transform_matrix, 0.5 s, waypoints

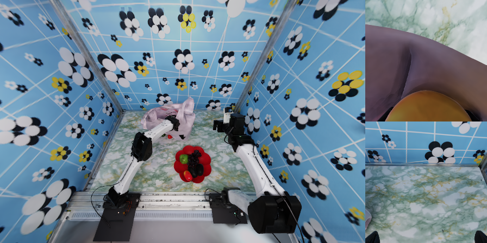R 396 -304 254, 86 1 -50, 1 -100 0, 92. L 438 -72 37, 10 -42 -90, -87 -47 12, 67. Camera -47 -53 799, 64 0 -77, 0 -100 0
right matrix: 0.502 0.009 0.865 0.396 0.005 -1.000 0.008 -0.304 0.865 0.001 -0.502 0.254; gripper: 0.092
left matrix: 0.476 -0.873 0.103 0.438 -0.776 -0.472 -0.418 -0.072 0.414 0.119 -0.903 0.037; gripper: 0.067

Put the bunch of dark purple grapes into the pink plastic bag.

right matrix: 0.502 0.009 0.865 0.396 0.005 -1.000 0.007 -0.304 0.865 0.001 -0.502 0.254
left matrix: 0.476 -0.873 0.103 0.437 -0.776 -0.472 -0.418 -0.071 0.414 0.119 -0.903 0.037; gripper: 0.085
